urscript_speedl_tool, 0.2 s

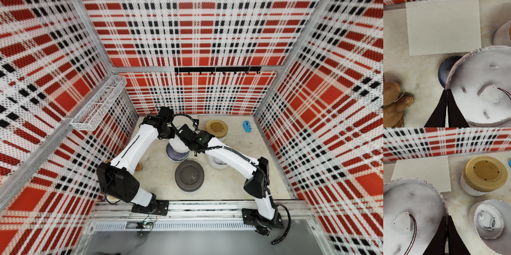R 16 586 403, 5 71 70, 100 2 -9, 4. L -145 583 421, 2 91 40, 100 2 -9, 3. Camera 796, 0 77 64, 100 1 0

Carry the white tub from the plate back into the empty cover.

speedl(in_tool([-0.015, 0.204, -0.023, -0.15, -0.02, 0.16]), a=5) # right
rq_move(255) # right
speedl(in_tool([0.011, 0.208, -0.004, -0.12, 0.02, 0.23]), a=5) # left
rq_move(255) # left
